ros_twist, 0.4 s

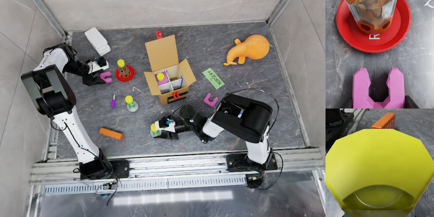R 152 86 22, -8 93 -35, 100 8 -1, 50. L 438 343 27, 9 -57 -82, -98 -17 1, 53. Camera -21 53 804, 34 0 -94, -5 -100 -2

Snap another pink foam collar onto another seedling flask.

right_twist: {linear: {x: 0.000, y: 0.000, z: 0.000}, angular: {x: 0.00, y: 0.00, z: 0.00}}
right_gripper: {position: 0.007}
left_twist: {linear: {x: -0.072, y: -0.040, z: 0.158}, angular: {x: 0.00, y: 0.02, z: -0.03}}
left_gripper: {position: 0.013}
